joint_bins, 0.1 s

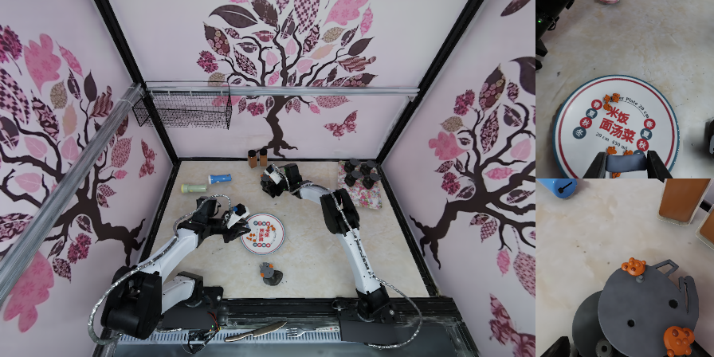R joints 28 149 110 1 -25 -18, 535 68 18, 41 71 -57, 86 -51 -1, 79. L joints -11 63 29 -17 47 37, 232 142 134, 31 -79 -53, -92 -40 6, 29. Camera -145 37 903, 63 4 -78, 7 -100 1

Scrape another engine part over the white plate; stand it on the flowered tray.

128 129 129 128 128 128 207 128 128 128 128 128 128 0
